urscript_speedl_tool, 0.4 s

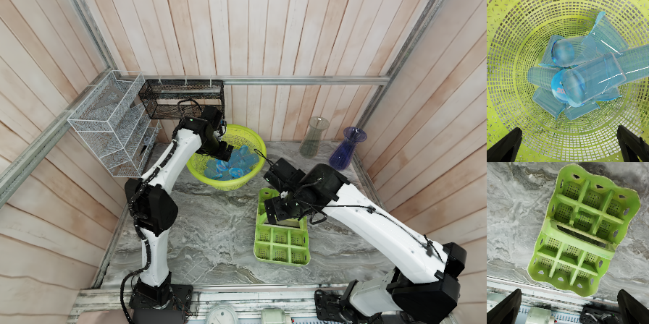R 129 567 266, -5 97 24, 97 -1 23, 94. L -105 594 531, 13 91 39, 94 1 -34, 94. Camera 799, 0 77 64, 100 0 0

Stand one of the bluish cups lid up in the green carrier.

speedl(in_tool([0.000, 0.000, 0.000, 0.00, 0.00, 0.00]), a=5) # right
rq_move(0) # right
speedl(in_tool([0.026, 0.022, 0.022, -0.15, 0.02, 0.58]), a=5) # left
rq_move(27) # left
